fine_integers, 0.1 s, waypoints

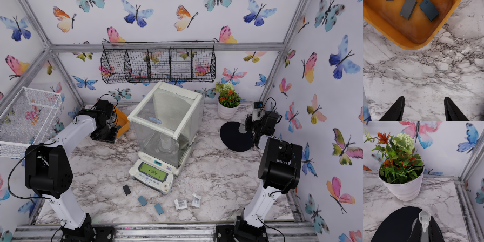R 513 -423 142, 92 6 -38, 7 -100 2, 11. L 392 286 124, 25 17 -95, -9 -98 -20, 54. Camera -122 -69 885, 63 0 -77, -1 -100 0
51273,-42320,14233,-25908,-1135,-17369,1089,39223,28646,12367,-29272,1678,-3605,5370

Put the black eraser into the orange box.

51277,-42322,14243,-25882,-1188,-17355,490,34192,27340,12017,-29395,-503,-2906,5438
